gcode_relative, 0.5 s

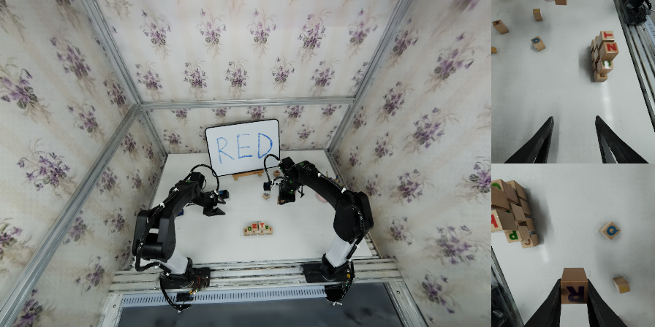R 297 -134 125, 0 24 -97, 99 -16 -4, 28. L 268 148 117, -1 -70 -71, -100 0 1, 52. Camera -141 53 910, 66 -2 -76, -4 -100 0

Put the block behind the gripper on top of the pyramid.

T1 G91 G1 X-40.5 Y44.6 Z7.7 A0.1 B0.2 C4.0 S0.0
T2 G91 G1 X0.0 Y0.0 Z0.0 A0.0 B0.0 C0.0 S51.5
